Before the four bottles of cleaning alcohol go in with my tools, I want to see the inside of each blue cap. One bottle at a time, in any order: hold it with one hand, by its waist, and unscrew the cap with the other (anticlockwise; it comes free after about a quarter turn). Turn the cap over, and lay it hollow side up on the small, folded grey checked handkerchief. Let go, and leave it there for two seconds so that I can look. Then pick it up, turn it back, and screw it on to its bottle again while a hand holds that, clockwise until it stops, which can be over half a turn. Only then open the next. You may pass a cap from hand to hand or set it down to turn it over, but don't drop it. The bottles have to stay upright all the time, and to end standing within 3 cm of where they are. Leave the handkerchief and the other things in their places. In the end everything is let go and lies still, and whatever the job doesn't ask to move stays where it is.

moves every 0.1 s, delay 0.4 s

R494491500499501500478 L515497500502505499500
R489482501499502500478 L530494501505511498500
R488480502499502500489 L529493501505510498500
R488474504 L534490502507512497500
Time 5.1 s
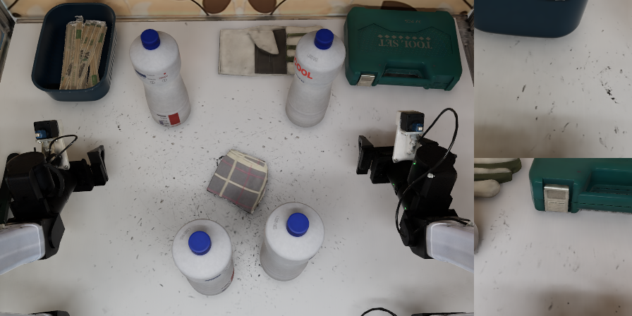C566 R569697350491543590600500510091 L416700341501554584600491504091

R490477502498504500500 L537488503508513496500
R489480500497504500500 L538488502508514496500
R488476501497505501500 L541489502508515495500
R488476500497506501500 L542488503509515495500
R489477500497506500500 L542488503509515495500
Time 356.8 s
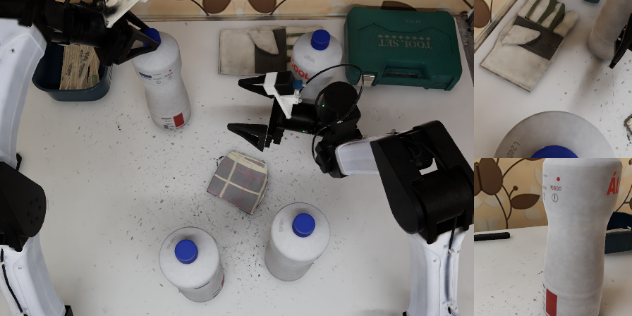C566 R493680357402495518518501598091 L460651373569564534546497411030

L500505500
L500505500
L500505500
L500505500
L500505500
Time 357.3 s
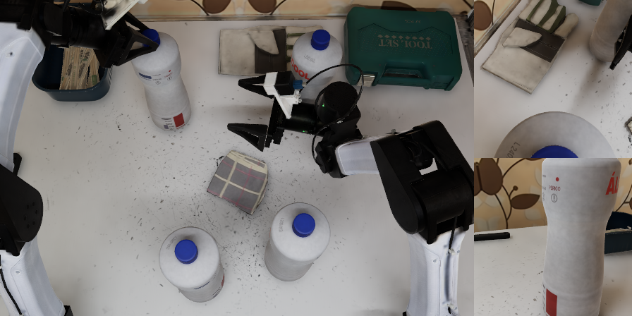C566 R493680357402495518518501598091 L459651372569563535546498411030

L500505500
L500505501
L500504501
L500505502
L500504501
L500504501
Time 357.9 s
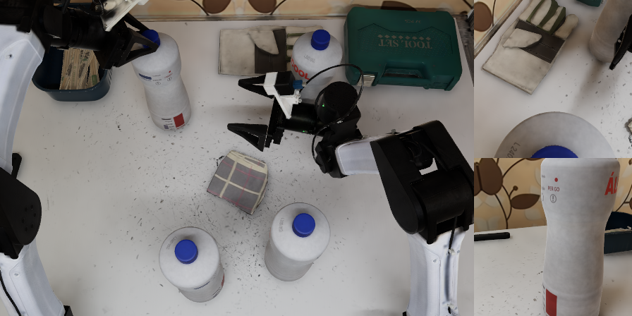C566 R493680357402495518518501598091 L459652372570563535546498411030

L499504501
L499504501500500501540
L499504501500500501540
L499505498497500501528
L498509493493499501500
L498509492492498501500
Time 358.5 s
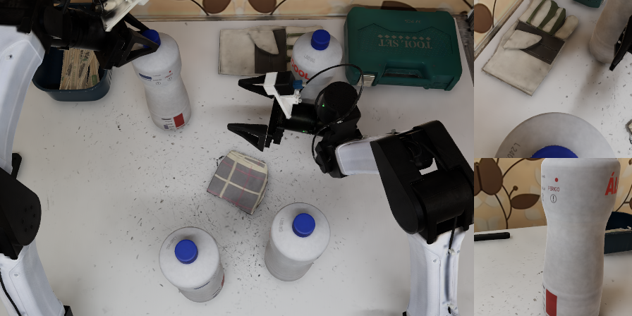C566 R493680357402495518518501598091 L460651373570561536545501411041

L498509493492498501500
L498508494493498501500
L491497492495499500500
L483486491497499500500
L478482491500499499500
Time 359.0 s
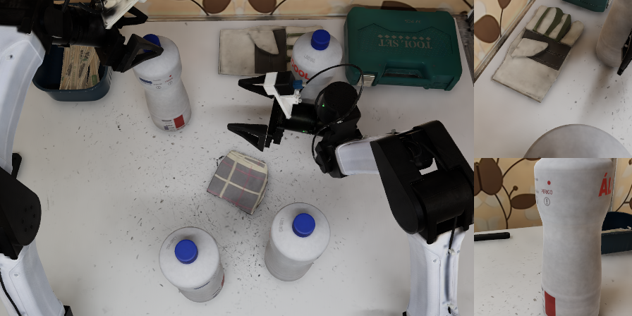C566 R493680357402495518518501598091 L460651374570560538545504411069

L478484492
L484490490
L490488489502502498500
L493486490503503498500
L493484490504502497500
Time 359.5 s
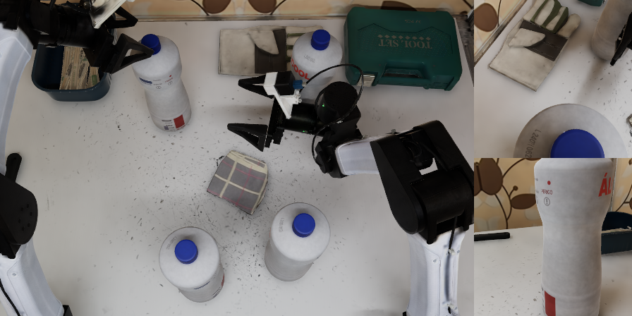C566 R493680357402495518518501598091 L454649371569563536547499412069

L492483490504502498500
L492482490504502498500
L493482490504502498500
L496482492505502498500
L498482493505501498500
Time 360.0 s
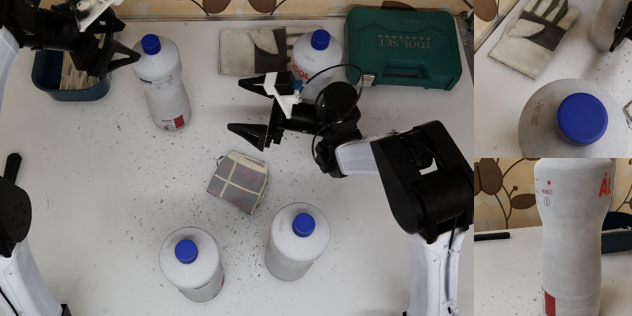C566 R493680357402495518518501598091 L450649369570563535547497412069

L500482494505501498500
L500483494505501498500
L500485495504501498500
L500486495504501499500
L500488496504501499500
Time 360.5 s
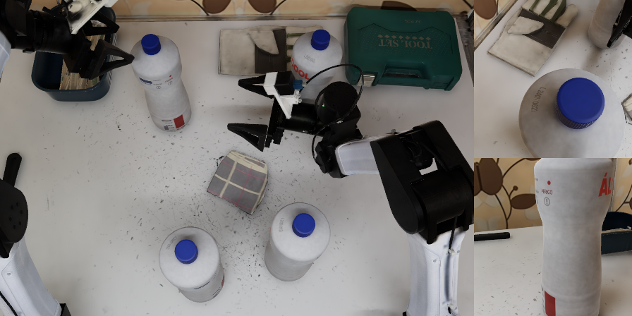C566 R493680357402495518518501598091 L448649368570562534546496411069

L500492498503501499500
L500497499
hold
L500503502
L500502502
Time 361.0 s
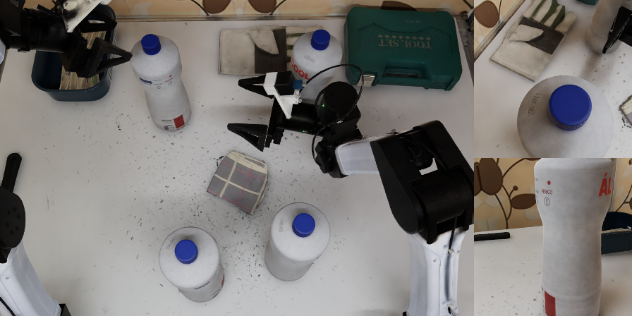C566 R493680357402495518518501598091 L448645367571561536546499411069

L500502502
L500502502
L500502501
L500502501
L500502501
L500502501
L500502501
R500498493
R500496488 L500502501
R500495483 L500502501
R500489483
R501480486504501501500
R502476489506501502500
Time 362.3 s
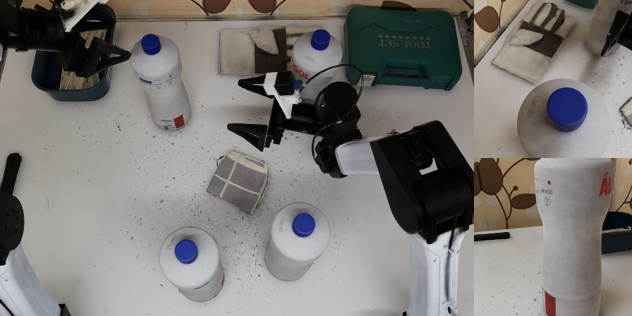C566 R493680356402496518518501598090 L448644367572560536545500411069

R502477490506502502500
R502480490505502502500
R502481490505502502500
R502481493505502502500
R502481496506502502500
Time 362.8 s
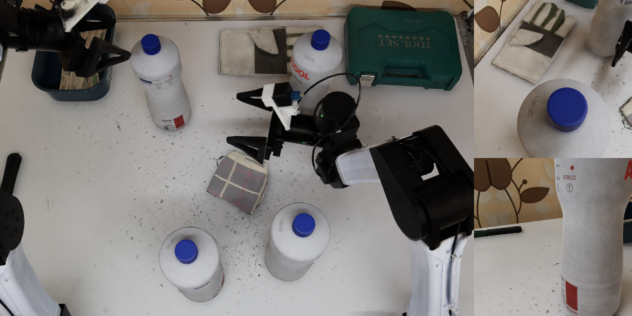C566 R493681350401497516516505599090 L448644367572560536545500411069

R502482498505502502500
R502483498505501502500
R502484498505501502500
R502483498505501502500
R502485498504501501500
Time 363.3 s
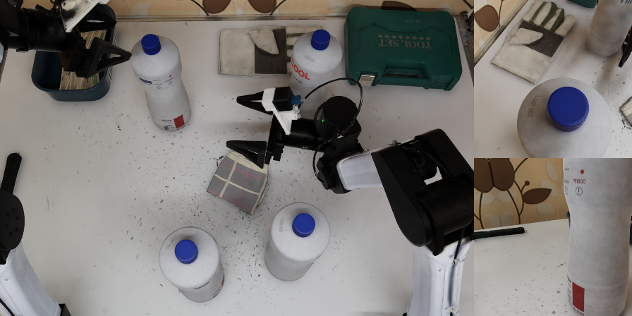C566 R493681348401498517517505598090 L448645367572560536545499411069

R501490499503501501500
R501497500
R500503500
R500505500
R500504500
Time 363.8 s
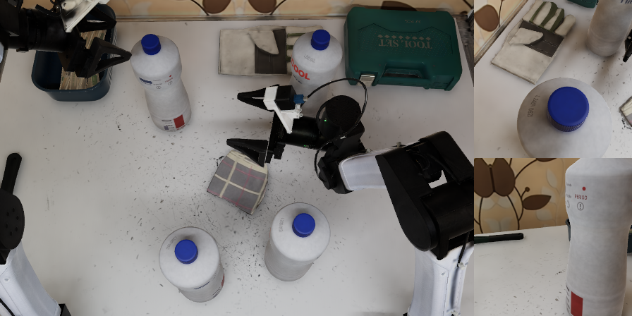C566 R493677348402495517517501599090 L448645367572560536545499411069

R500503500
R500503500
R500503500
R500503500
R500503500
R500503500
R500503500
R500503501
R500503500
R500503500
R500503501
R500503500
R500503500
R500502500
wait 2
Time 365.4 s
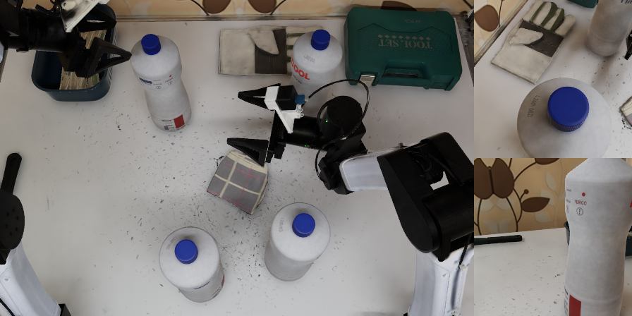C566 R493676348402495518518500598090 L448645367572560536545499411069

done
